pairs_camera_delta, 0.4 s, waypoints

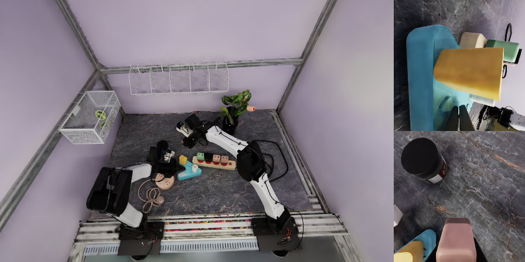R -60 71 939, -47 35 81, 61 -54 58, 26. L -77 210 890, 80 19 57, 54 -64 -55, 0. Camera 876, -3 -62 -78

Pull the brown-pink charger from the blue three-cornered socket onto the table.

R: position x=-14 y=-25 z=+28 rotation rx=+8.4 ry=-9.2 rz=+1.8 grip=-26 | L: position x=+0 y=+12 z=+3 rotation rx=-2.4 ry=-1.1 rz=+1.0
